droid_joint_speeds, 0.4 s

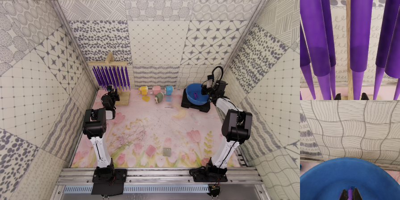R joints -12 112 84 5 -20 -8, 579 -365 201, 91 15 -38, 16 -99 0, 8. L joints 5 120 62 58 8 1, 571 343 167, 100 -3 -1, -3 -100 0, 22. Camera -119 61 881, 63 0 -77, 0 -100 0

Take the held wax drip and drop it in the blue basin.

[0.00, 0.09, 0.04, -0.06, 0.02, -0.03, 0.76, 0.00, 0.00, -0.02, 0.02, -0.02, 0.00, 0.82]
